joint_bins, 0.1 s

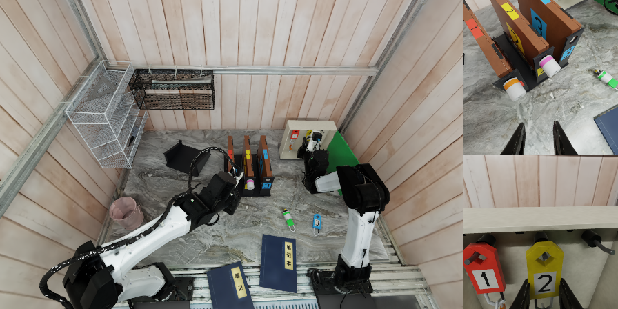R joints 6 122 55 68 14 -1, 549 -294 151, 99 -16 0, -16 -99 1, 30. L joints -47 71 53 -27 -9 -8, 263 63 192, 59 -41 -70, -57 -82 0, 28. Camera -106 90 878, 62 -3 -78, -4 -100 1

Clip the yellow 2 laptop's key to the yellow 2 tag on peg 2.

128 129 129 127 128 128 0 128 128 128 128 128 128 78
